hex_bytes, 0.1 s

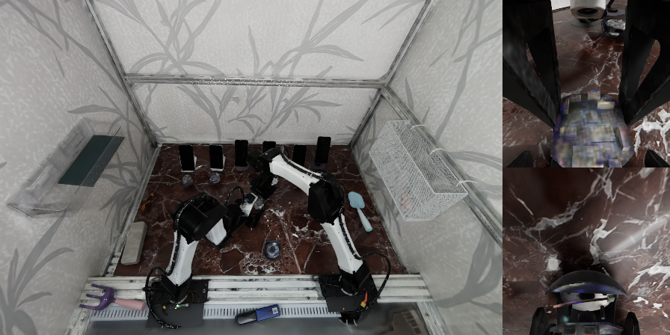R 61 797 470, -12 98 -13, 76 0 -65, 43. L 39 826 447, 62 32 71, 76 -1 -66, 84. Camera 854, 2 78 63, 100 -3 0

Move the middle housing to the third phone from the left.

8008008008008008009C08008008008008008001E1
